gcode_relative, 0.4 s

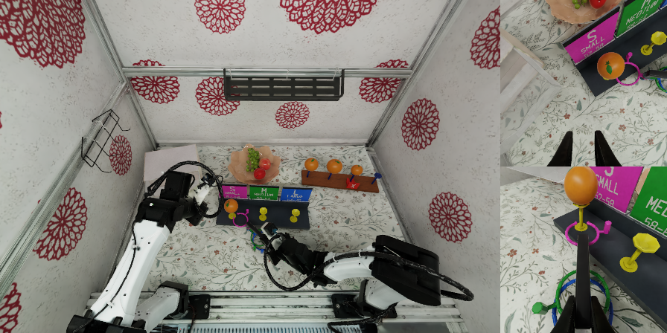R 208 18 72, 62 63 -46, 71 -70 1, 14. L 261 236 220, 51 -20 -83, -57 -81 -15, 21. Camera -115 75 894, 63 -1 -78, 0 -100 0

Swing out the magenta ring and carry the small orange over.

T1 G91 G1 X0.5 Y0.5 Z0.0 A0.0 B0.0 C0.0 S0.0
T2 G91 G1 X0.0 Y0.0 Z0.0 A0.0 B0.0 C0.0 S20.9
